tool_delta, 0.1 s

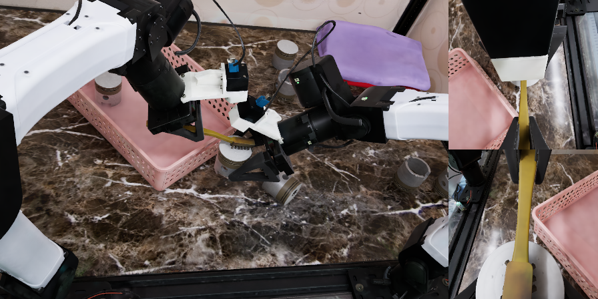R 127 572 461, -79 60 -14, -16 2 99, 55. L 53 504 455, 56 82 6, 9 1 -100, 10. Camera 703, 15 76 64, 98 -19 0

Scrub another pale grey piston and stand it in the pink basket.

R507500501500502499459 L487503506498497494490
